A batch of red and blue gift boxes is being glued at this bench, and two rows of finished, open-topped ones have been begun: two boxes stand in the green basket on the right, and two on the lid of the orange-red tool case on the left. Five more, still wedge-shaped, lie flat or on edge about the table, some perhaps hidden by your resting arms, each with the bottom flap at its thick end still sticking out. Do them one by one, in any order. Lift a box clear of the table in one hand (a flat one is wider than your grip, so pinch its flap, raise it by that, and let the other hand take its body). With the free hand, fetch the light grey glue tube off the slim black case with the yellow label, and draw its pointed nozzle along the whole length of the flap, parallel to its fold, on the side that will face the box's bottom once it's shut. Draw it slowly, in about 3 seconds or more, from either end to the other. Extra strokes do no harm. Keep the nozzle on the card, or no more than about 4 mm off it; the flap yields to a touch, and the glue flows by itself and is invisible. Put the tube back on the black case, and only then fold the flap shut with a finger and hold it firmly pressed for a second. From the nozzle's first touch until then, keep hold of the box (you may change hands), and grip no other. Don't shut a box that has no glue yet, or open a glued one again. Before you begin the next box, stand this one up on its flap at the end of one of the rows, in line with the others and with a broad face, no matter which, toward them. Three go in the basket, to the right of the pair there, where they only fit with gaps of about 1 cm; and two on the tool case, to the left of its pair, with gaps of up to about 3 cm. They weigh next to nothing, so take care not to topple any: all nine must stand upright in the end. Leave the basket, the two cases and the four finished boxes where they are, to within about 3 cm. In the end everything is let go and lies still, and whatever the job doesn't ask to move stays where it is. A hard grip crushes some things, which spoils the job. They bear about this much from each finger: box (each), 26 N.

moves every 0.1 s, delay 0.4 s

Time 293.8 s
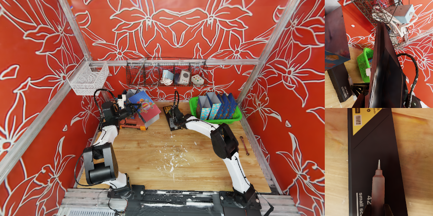C548 R520703404485577562598504518015 L465651398576509564538413468030

R478456467514486518500
R478452467515486520500
R480455469514487518500
R477456473514488517500
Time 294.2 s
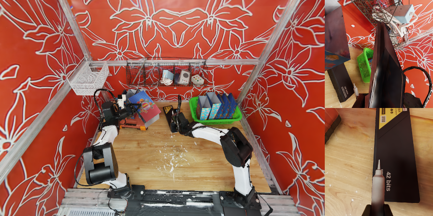C548 R517699392469570565594513531015 L465651398576509564538413468030

R475459479513489516500
R479465485511491513500
R480469493508494510500
R481471500507496508500
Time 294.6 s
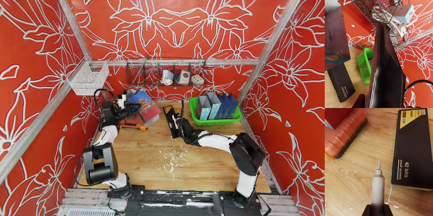C548 R514693383455561566589521541015 L465651398576509564538413468030

R480473502506497507500
R480475503506497506500
R482481503504497505500
R485488503503498504500
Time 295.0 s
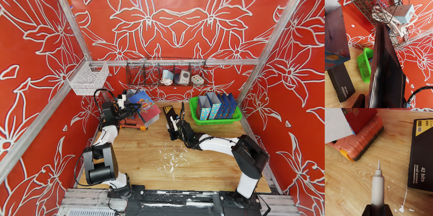C548 R509689380447553566584525548015 L465651398576509564538413468030

R485489503503498503500
R485489502503498503500
R487489500502498503500
R490490499502499503500
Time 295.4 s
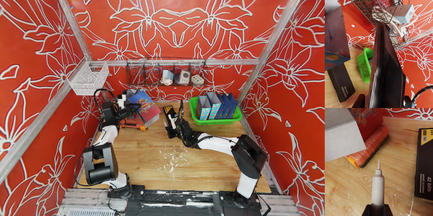C548 R505685381444550566583526549015 L465651398576509564538413468030

R491491499502499502500
R492492499
R493492499
R495493499
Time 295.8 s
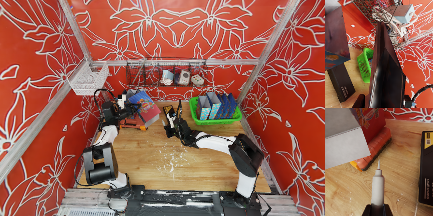C548 R503684382444549567582526550015 L465651398576509564538413468030

R495493499
R495493499
R497494500
R499495501
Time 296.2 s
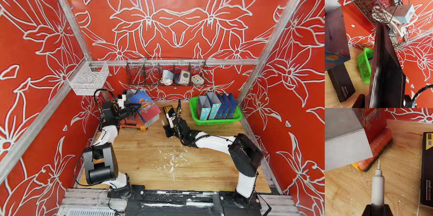C548 R502684382443549566582527551015 L465651398576509564538413468030

R500496501
R500496501
R500496501
R500497501
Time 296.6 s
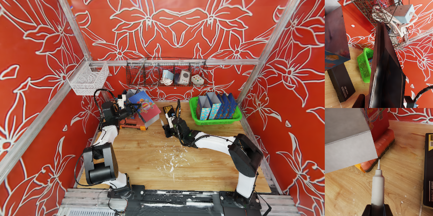C548 R500683382443548566582527551015 L465651398576509564538413468030

R500497501
hold
hold
hold
R499499500
